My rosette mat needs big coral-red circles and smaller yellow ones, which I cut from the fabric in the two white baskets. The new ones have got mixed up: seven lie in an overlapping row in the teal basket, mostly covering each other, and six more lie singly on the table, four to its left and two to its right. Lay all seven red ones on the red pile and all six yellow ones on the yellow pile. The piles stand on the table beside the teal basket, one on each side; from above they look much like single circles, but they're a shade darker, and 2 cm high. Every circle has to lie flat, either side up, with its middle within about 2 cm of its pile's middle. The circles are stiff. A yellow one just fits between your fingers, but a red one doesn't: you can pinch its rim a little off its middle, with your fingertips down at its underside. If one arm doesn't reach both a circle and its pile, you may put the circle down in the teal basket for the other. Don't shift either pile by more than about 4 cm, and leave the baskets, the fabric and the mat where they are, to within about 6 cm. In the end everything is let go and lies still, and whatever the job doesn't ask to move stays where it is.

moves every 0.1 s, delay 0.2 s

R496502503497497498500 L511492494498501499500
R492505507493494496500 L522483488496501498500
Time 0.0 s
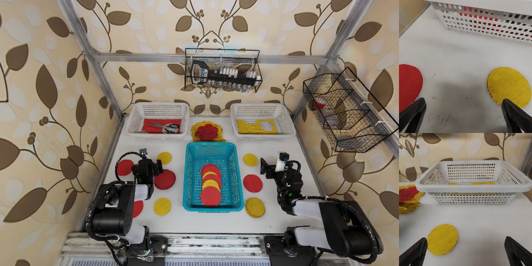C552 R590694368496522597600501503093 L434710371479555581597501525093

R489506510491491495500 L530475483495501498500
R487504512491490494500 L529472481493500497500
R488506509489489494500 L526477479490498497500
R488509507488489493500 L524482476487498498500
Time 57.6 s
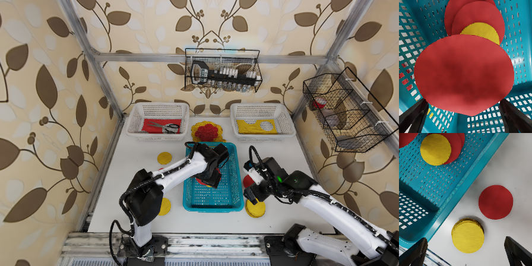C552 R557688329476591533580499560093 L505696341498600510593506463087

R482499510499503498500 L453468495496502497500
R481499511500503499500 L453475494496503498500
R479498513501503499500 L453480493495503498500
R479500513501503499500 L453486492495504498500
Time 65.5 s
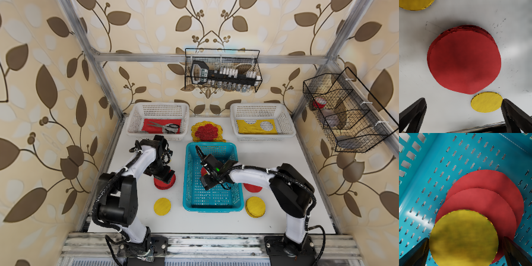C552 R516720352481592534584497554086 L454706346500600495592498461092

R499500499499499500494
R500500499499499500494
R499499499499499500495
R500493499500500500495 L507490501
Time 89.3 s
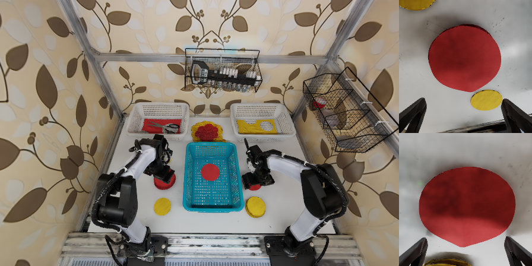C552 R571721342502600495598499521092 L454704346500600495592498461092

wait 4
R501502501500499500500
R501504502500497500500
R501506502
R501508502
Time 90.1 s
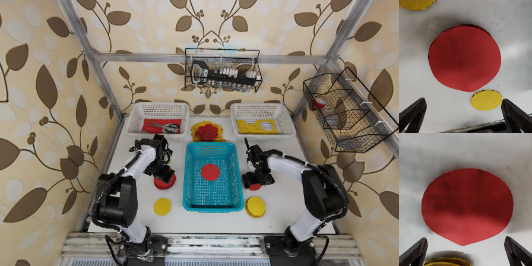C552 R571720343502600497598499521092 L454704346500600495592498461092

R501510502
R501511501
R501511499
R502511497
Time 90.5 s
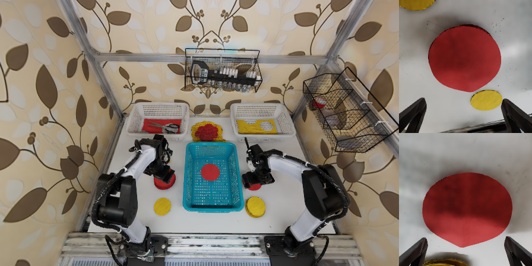C552 R571720344501600498597499523092 L454704346500600495592498461092

R502511496
R502511495497500499500
R502510495497500499500
R502509495497500499500
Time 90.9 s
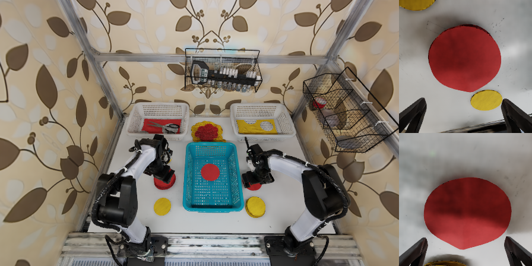C552 R571720345501600499597499523092 L454704346500600495592498461092

R502507497
R501503499
hold
hold
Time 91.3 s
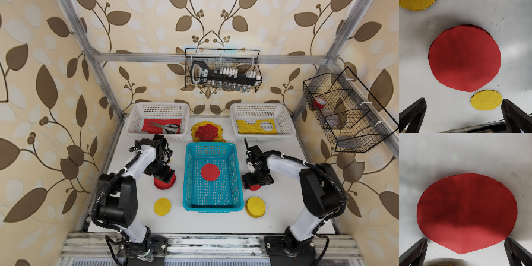C552 R571723343502600497597499523092 L454704346500600495592498461092

hold
R500501499500500500495
R500502500500500500495
R500501499500500500494
R499501499500500500494
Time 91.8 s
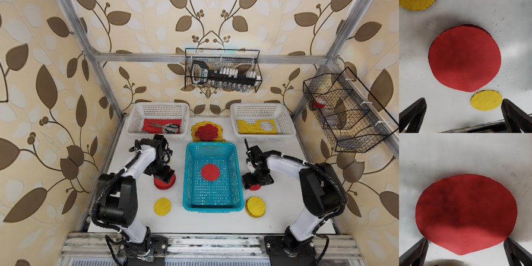C552 R571723344502600497597499523090 L454704346500600495592498461092

R499501499500500500495
R499501499500500500495
R500493499500500500507
R500486498
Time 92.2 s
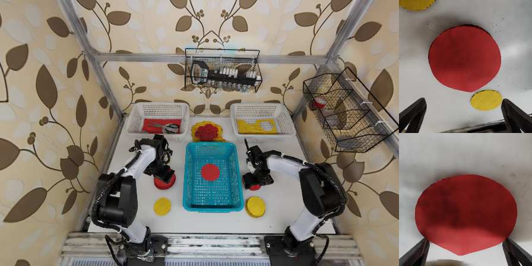C552 R571723344502600497597499523088 L454704346500600495592498461092

R503462496
R505438495
R502418495
R501412491
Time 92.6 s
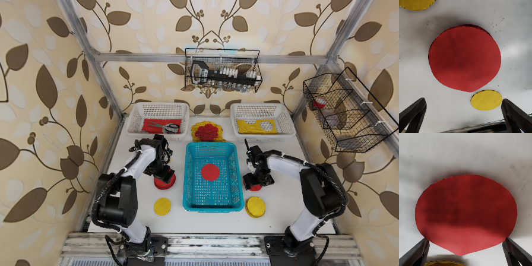C552 R572720342503600495597498523088 L454704346500600495592498461092

R488423480
R474434471496501499500
R463455470495501499500
R460469472496502499500
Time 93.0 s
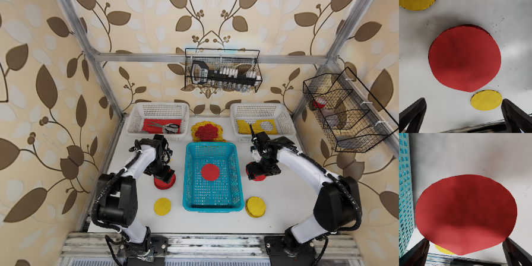C552 R569695344500600502597499524088 L454704346500600495592498461092

R462481477496504499500
R472488484496505499500
R470493488497505500500
R466494489498505500500
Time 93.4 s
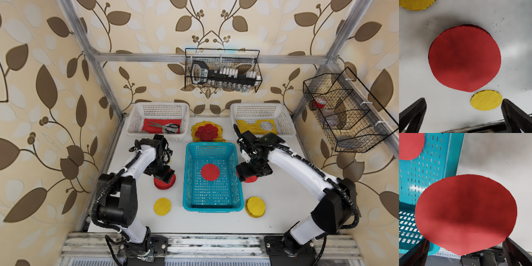C552 R556686338501600500596499527088 L454704346500600495592498461092

R457495489499503500500
R464495491
R466499491500503501500
R466503491500504501500
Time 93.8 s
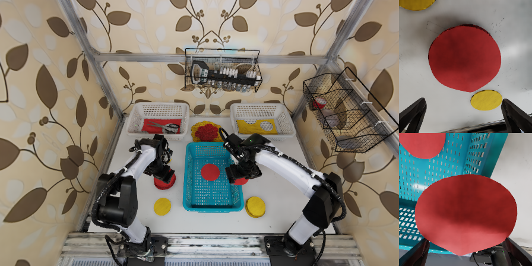C552 R546686336503600498596498527088 L454704346500600495592498461092

R459506491500503501500
R464505493501503502500
R467510494501503502500
R469515495501504502500
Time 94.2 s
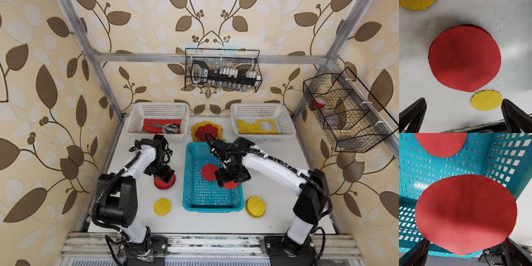C552 R535689333504600496596497527088 L454704346500600495592498461092

R464522494501503502500
R469518495501502503500
R473522496502502504500
R478526497502502504500
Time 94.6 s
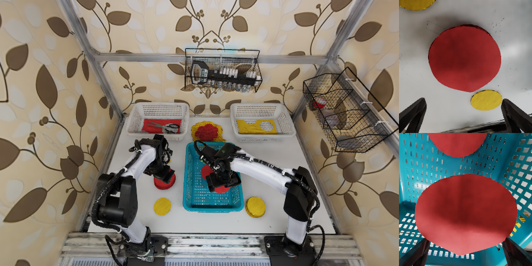C552 R527696330505600496596496527088 L454704346500600495592498461092

R483527496501502502500
R486531496
R488529497
R491521498
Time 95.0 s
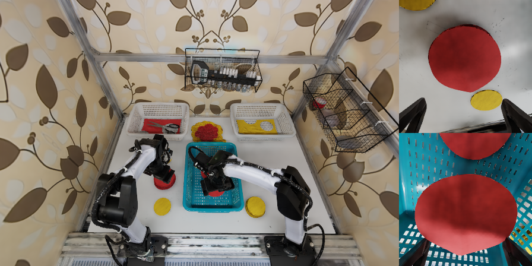C552 R521705329504600496596497526088 L454704346500600495592498461092

R491518498
R491515499
R493513498
R495512497
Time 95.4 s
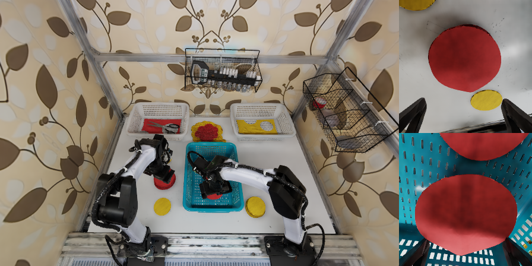C552 R520713329504600497597497526088 L454704346500600495592498461092

R495510497
R495508497
R496508497
R496509497
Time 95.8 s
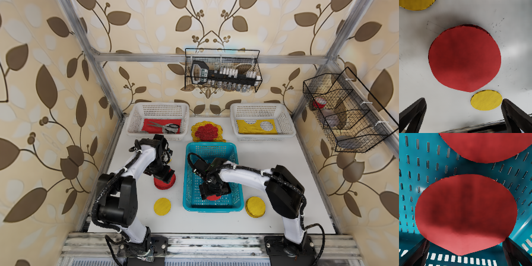C552 R519716329503600497597498525088 L454704346500600495592498461092

R497508497
R497507497
R497505496
R497504496
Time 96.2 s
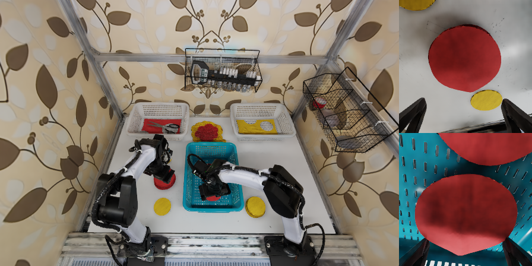C552 R519719329503600497597498525088 L454704346500600495592498461092

R497503496
R497503496
R498502496
R498501496
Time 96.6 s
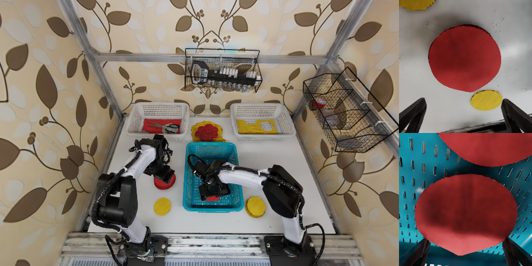C552 R519720329502600498597498525088 L454704346500600495592498461092

R498501496
R498501496
R498501496
R499500497
hold
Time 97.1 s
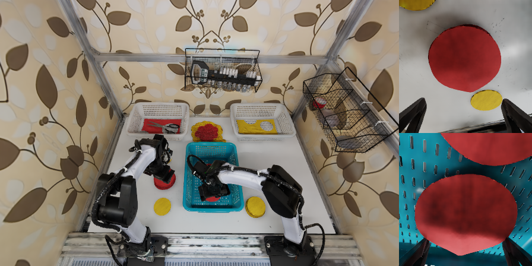C552 R518720329503600497597498525088 L454704346500600495592498461092

hold
hold
R500499500500500500514
R500499500500500500506
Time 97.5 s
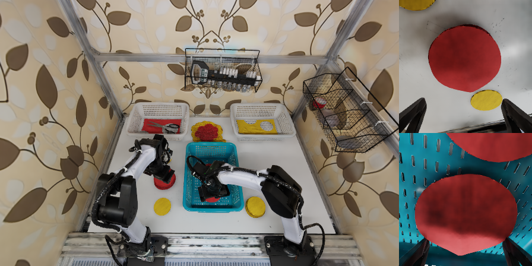C552 R518720328503600497597498525088 L454704346500600495592498461092

R500498500
R500497500
R500493500
R500488501
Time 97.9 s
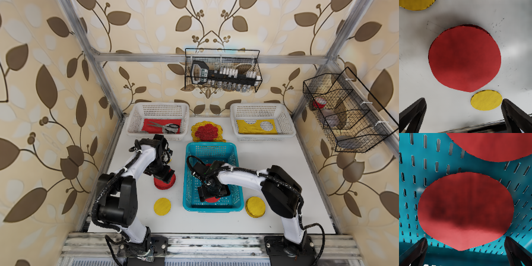C552 R518720328503600497597498525092 L454704346500600495592498461092

R499480501 L501500499
R498471502 L501499499
R502461506501501502500 L504495498
R508452508501502502500 L507491497
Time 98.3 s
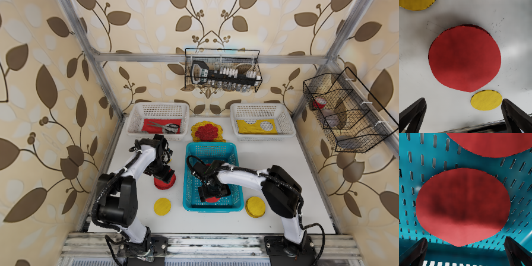C552 R519719328504600496597497525092 L454704346500600495592498461092

R513445511502503502500 L510487496
R512455509502502502500 L507488495
R522451513502503502500 L512480491
R531447515501504501500 L519471488
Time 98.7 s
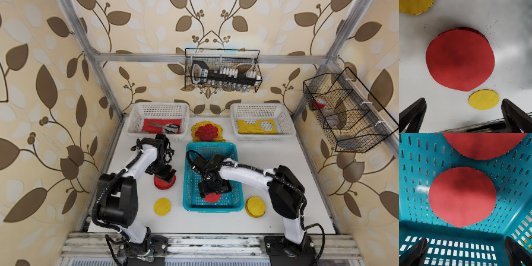C552 R519710329504600496597497524092 L456703346500600495592498460092

R539448518502505501500 L528465486
R542451518503504502500 L533464484
R544460513502503501500 L532467481499496500500
R545471511502502500500 L534474480498496500500
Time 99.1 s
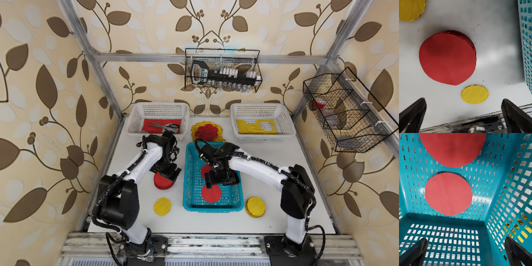C552 R527697334503600496599498517092 L463696345499600496591499458092

R546479512502502500500 L536479480498495500500
R547484512502502500500 L538484480498495500500
R536487508 L526490485497495500500
R535490508503500500500 L526496487497495500500
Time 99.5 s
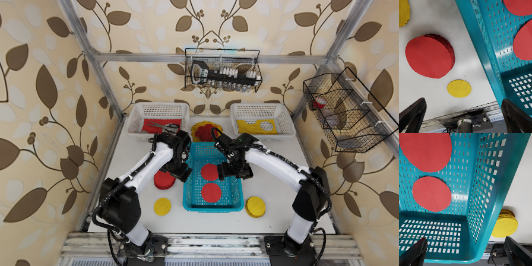C552 R540689338502600496599499511092 L476688341499600498590500456092

R538492508503500500500 L530500487496495501500
R544493510503501500500 L537501486497496501500
R535491510504501500500 L530501489498496500500
R534492510505500500500 L527506489498495500500
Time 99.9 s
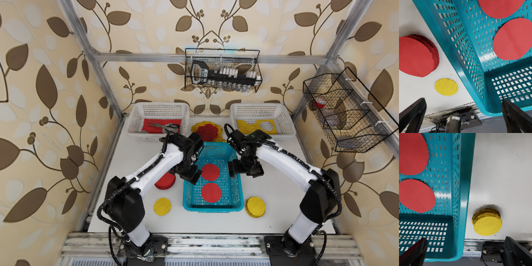C552 R551688340502600495600498507092 L487687337499600497590500457092

R537495509504500500500 L529510490499495500500
R543496511504501501500 L537514490499496500500
R535495511505501501500 L530511493
R533495512506499501500 L526516495500496499500
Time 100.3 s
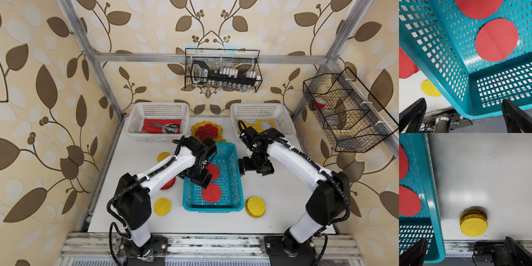C552 R562688343502600495600498503092 L497689333498600495591499458092

R534496512506498500500 L524522496501496499500
R541498513505500500500 L528529494501496499500
R533497511505500500500 L521526494
R533496511505499500500 L515533494
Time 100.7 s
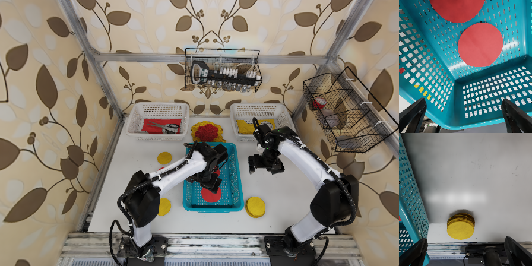C552 R573688346502600495600498499092 L506694331499600495591499458092

R534496511506498500500 L511537496
R538496512506499500500 L509543496
R534496510505499500500 L508536496
R528495510505497500500 L506525498
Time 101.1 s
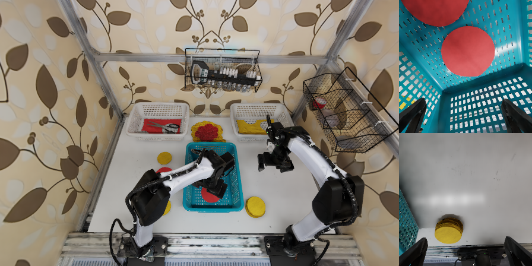C552 R584689349501600496600499495092 L512703329499600495591499459092

R524495509505496500500 L503514500
R522495510504497500500 L500510500
R521495510504498499500 L498510497
R517495510504498499500 L496510496
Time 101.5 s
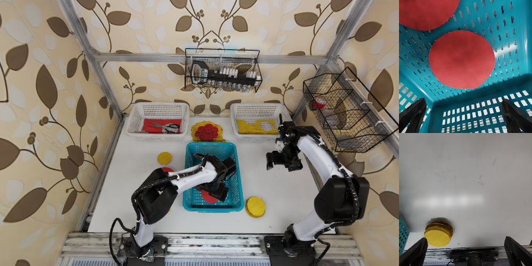C552 R592689350501600497600499494092 L514710329500600496591498459092

R514496510504497499500 L495510496
R513496510504498499500 L495510496
R514496510504498499500 L495509495
R514496510504498499500 L495509495498499502500
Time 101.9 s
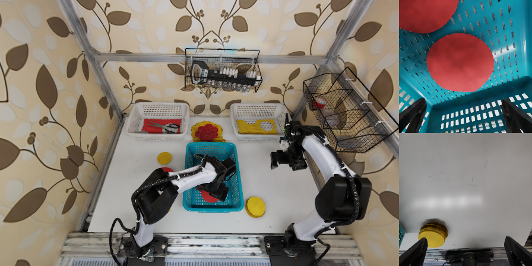C552 R597689351500600497600500494092 L515711329501600496591498459092

R514496510504499499500 L494509495498499502500
R510496509503499499500 L494509495498499502500
R507496509503499499500 L494508495498499502500
R505496508503498499500 L495507495498499502500
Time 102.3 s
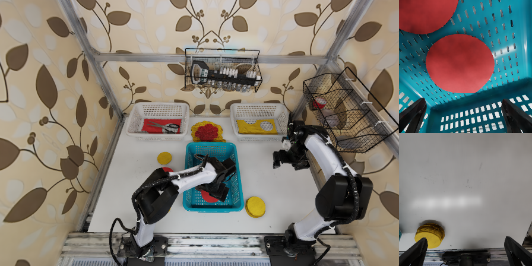C552 R600689352500600498600500494092 L515712329501600497591497459092

R505496506503498499500 L495507495498499502500
R505496506503499499500 L495507495498499502500
R505495506503499499500 L495506496
R505496505503500499500 L497504498
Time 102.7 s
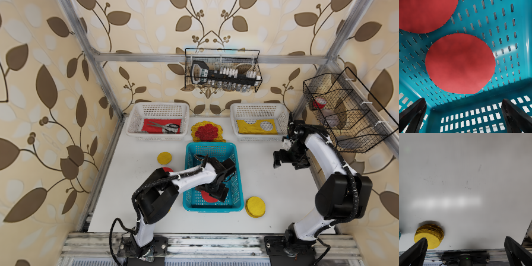C552 R600690352500600498600500495092 L515712329501600496591498459092

R503497504
R502499502
hold
hold
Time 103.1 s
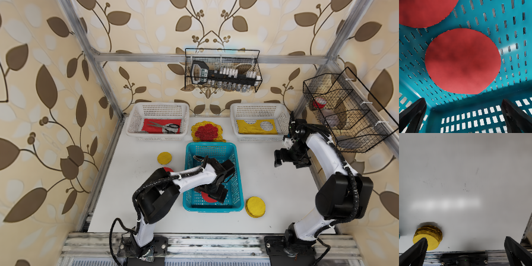C552 R601689353501600500600499495092 L514714328499600495592499460092

hold
L498505501500506501500
L496510503500510501500
L496513504500513500500
L497510504500512500500
L498507506501508499500
L500506506501505499500
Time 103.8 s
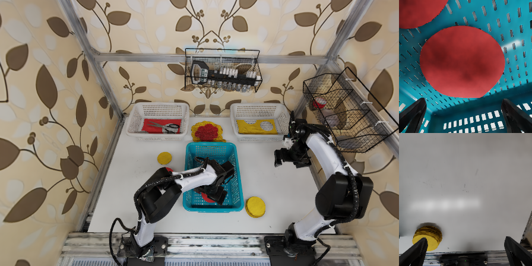C552 R602689354501600500600499495092 L513717327498600494589499454092

L499507505501503499500
L499508504
L499507504
L499506504
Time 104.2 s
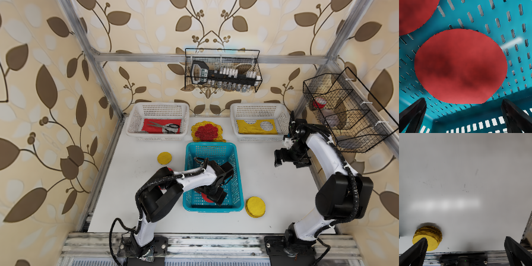C552 R602689354501600500600499495092 L513719328499600494586498450092

L499504505
L499503504
L499501504
L499501504
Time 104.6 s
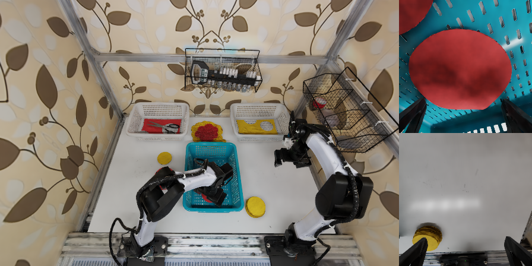C552 R602689354501600500600499495092 L513721328499600494586498449092

L498500504
L498500503
L498500503
L499500502
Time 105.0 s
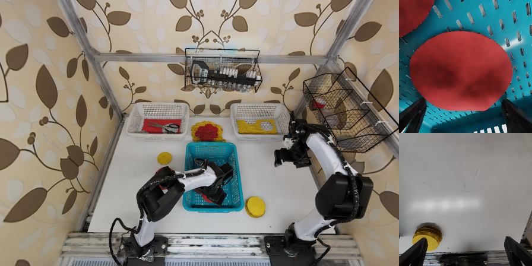C552 R602689354501600500600499495092 L513721328499600495586498449092

hold
hold
hold
L500501501500500501495
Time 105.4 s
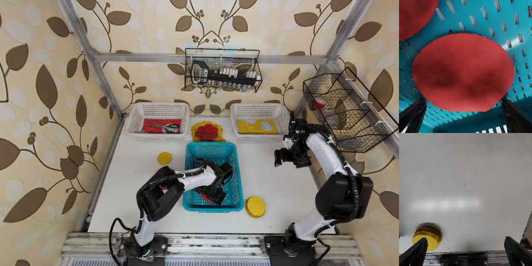C552 R602689354501600500600499495092 L513721329499600495586498449092

L500501501500500501495
L500501501500500500494
L501501500500500500494
L501501500500500500494
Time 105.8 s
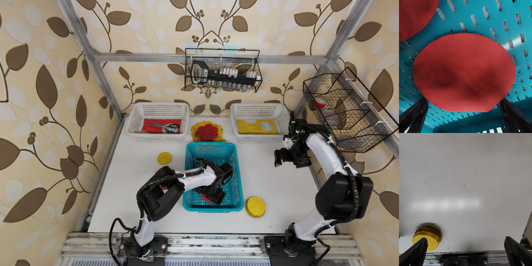C552 R602689354501600500600499495092 L512721329499600495586498448087

L501501500500500500495
L501501500500500500495
L500493500500500500507
L500485500
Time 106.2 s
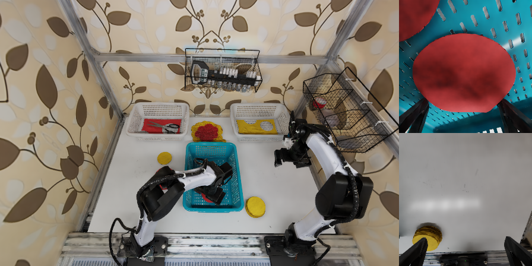C552 R602689354501600500600499495092 L512721329499600495586498448086

L499463501
L499442502
L493426504502500498500
L484418504
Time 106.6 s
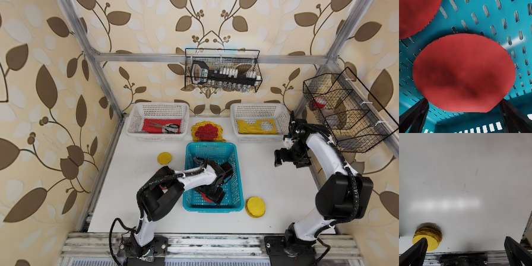C552 R602689354501600500600499495092 L512720329497600494586499448086

L467421503
L456428503
L449447500
L448461499
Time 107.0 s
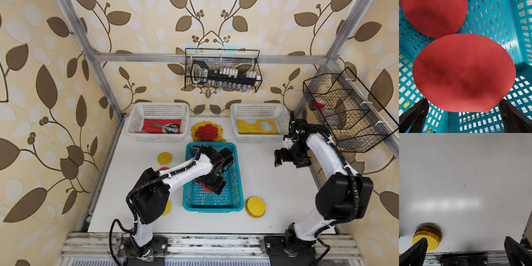C552 R602688354501600500600499495092 L510698334501600497586498449086

L452469499499502501500
L452477500
L452483500
L451487499501503500500
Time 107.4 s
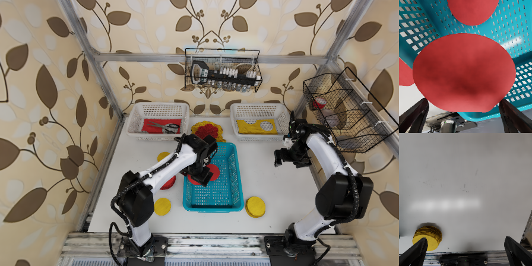C552 R602688354501600500600499495092 L495687337500600495587498452086

L453491501501503500500
L454495502502504499500
L456497503502504499500
L458503504502504499500
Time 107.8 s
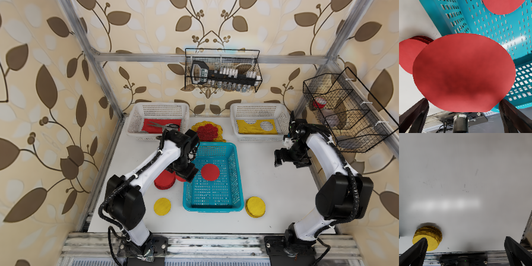C552 R602688354501600500600499495092 L480686340499600494588498453086

L461506507504504498500
L463509508504505498500
L468515509505505498500
L473520511505505499500
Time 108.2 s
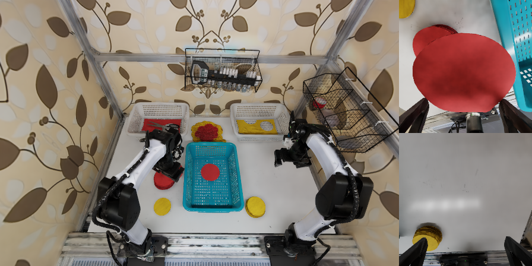C552 R602688354501600500600499495092 L465690341498600491589497454086

L481518510505505499500
L488519510506504499500
L492520510505503499500
L496518507504503499500
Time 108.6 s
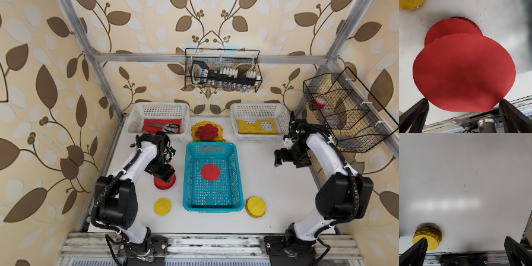C552 R602688354501600500600499495092 L455697343498600491588497452086

L498516507503502499500
L499513507504501499500
L500511505503501499500
L500510503
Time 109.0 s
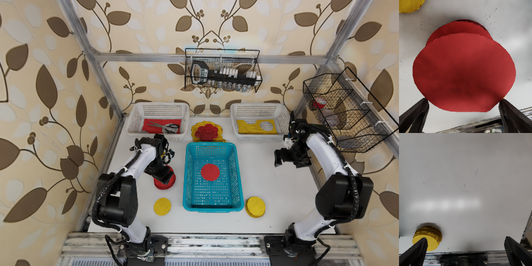C552 R602688354501600500600499495092 L454704345499600493587498451086

L500508503
L500507502
L500506501
L500506501
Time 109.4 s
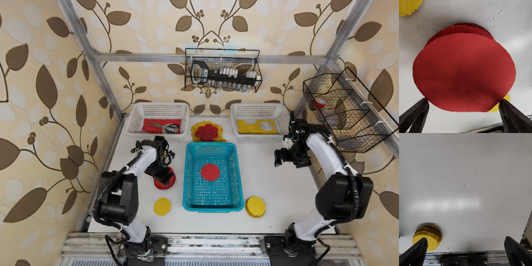C552 R602688354501600500600499495092 L453708345499600493587498450086

L501505500
L501505500
L500503500
L500502500
